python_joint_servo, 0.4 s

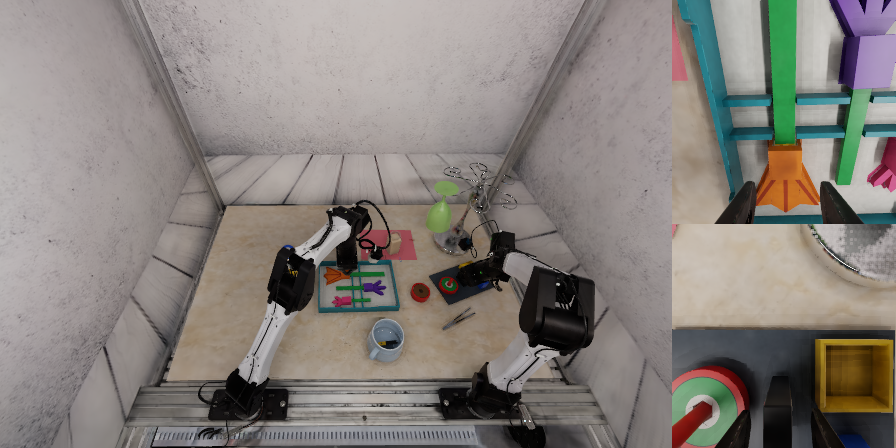R joints -17 100 60 -30 -15 -35, 370 -373 48, 40 15 -91, 36 -93 0, 41. L joints -34 141 131 -79 3 56, 397 35 60, -1 -3 -100, -100 -1 1, 40. Camera -144 76 886, 67 0 -74, 0 -100 0
right.servo_j([-0.293, 1.750, 1.039, -0.521, -0.270, -0.618])
right.gripper.move(0.041)
left.servo_j([-0.592, 2.463, 2.287, -1.375, 0.049, 0.980])
left.gripper.move(0.040)

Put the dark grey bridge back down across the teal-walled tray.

right.servo_j([-0.293, 1.752, 1.039, -0.519, -0.267, -0.616])
right.gripper.move(0.037)
left.servo_j([-0.590, 2.441, 2.311, -1.411, 0.048, 0.985])
